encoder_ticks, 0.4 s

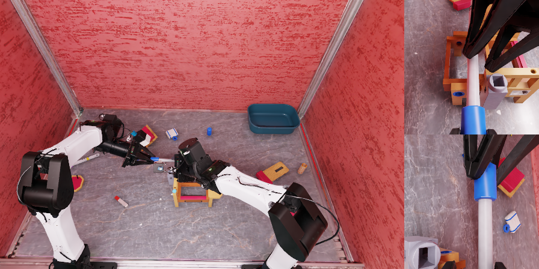R joints 45 95 65 -8 -3 -56, 331 33 152, 53 58 -63, 77 -2 64, 27. L joints -5 111 84 -61 62 82, 347 120 151, -7 -88 -46, -100 4 8, 18. Camera -117 -55 872, 63 -1 -78, 1 -100 2
2558,3130,2784,1956,2015,1416,27,1988,3307,3002,1357,2758,2979,18

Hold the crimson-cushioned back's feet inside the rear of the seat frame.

2519,3042,2870,1770,2012,1428,28,1988,3307,3002,1357,2758,2979,6
